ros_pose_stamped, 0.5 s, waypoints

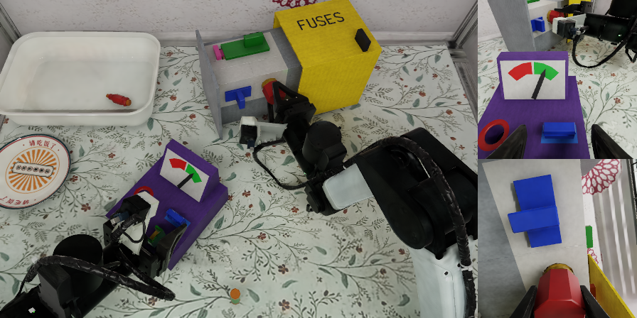R 502 -76 105, 92 39 3, 3 -16 99, 38. L 232 128 106, 75 -56 -36, -60 -80 0, 61. Camera 15 5 708, 49 -1 -87, -1 -100 0
right_pose: {position: {x: 0.5023, y: -0.0758, z: 0.1053}, orientation: {x: 0.429, y: 0.547, z: 0.631, w: 0.345}}
right_gripper: {position: 0.0378}
left_pose: {position: {x: 0.2316, y: 0.1278, z: 0.1057}, orientation: {x: 0.781, y: -0.261, z: 0.537, w: 0.181}}
left_gripper: {position: 0.0609}

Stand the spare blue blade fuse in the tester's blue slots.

right_pose: {position: {x: 0.5032, y: -0.0786, z: 0.1049}, orientation: {x: 0.435, y: 0.554, z: 0.617, w: 0.351}}
right_gripper: {position: 0.0000}
left_pose: {position: {x: 0.2348, y: 0.1263, z: 0.1118}, orientation: {x: 0.782, y: -0.259, z: 0.537, w: 0.178}}
left_gripper: {position: 0.0617}
